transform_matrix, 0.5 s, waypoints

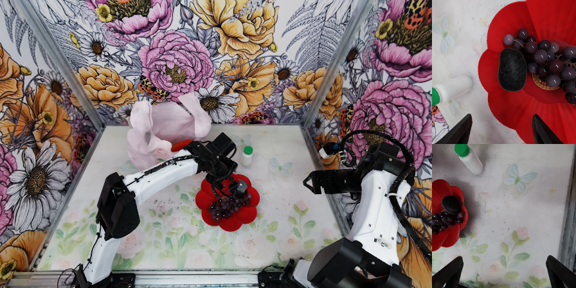R 258 -403 223, 47 24 -85, 17 -97 -18, 94. L 333 -115 122, 18 -42 -89, -70 58 -42, 69. Camera -63 -60 797, 64 -1 -76, -1 -100 0
right matrix: 0.869 0.168 0.466 0.258 0.059 -0.969 0.238 -0.403 0.492 -0.179 -0.852 0.223; gripper: 0.094
left matrix: -0.693 -0.699 0.179 0.333 -0.696 0.583 -0.419 -0.115 0.189 -0.415 -0.890 0.122; gripper: 0.069

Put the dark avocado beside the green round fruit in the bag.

right matrix: 0.868 0.170 0.466 0.258 0.061 -0.969 0.239 -0.402 0.492 -0.179 -0.852 0.223
left matrix: -0.695 -0.705 0.138 0.330 -0.676 0.576 -0.460 -0.156 0.245 -0.413 -0.877 0.045
